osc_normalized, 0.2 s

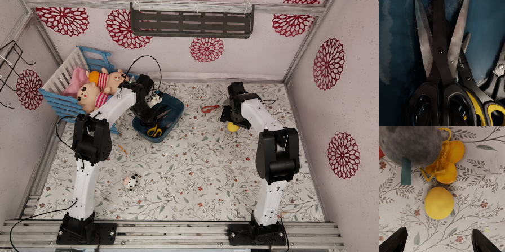R 444 -259 87, 30 -11 -95, -34 -94 0, 79. L 478 130 50, 15 -11 -98, -59 -80 0, 20. Camera -107 -39 918, 53 -2 -85, 0 -100 2

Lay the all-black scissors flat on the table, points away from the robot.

[0.000, 0.000, 0.000, 0.000, 0.000, 0.000, -0.69, 0.004, -0.017, 0.142, -0.019, -0.065, -0.008, 1.00]
